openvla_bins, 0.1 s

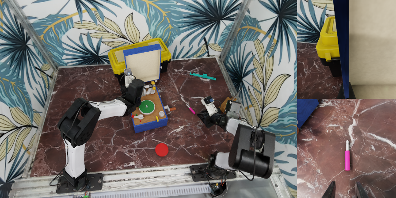R 282 81 933, -47 -16 87, 83 -41 37, 31. L -107 -101 945, -24 -63 74, 97 -22 13, 4. Camera 882, -1 -55 -84

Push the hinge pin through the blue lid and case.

125 127 135 128 129 128 85 128 127 128 129 128 127 0
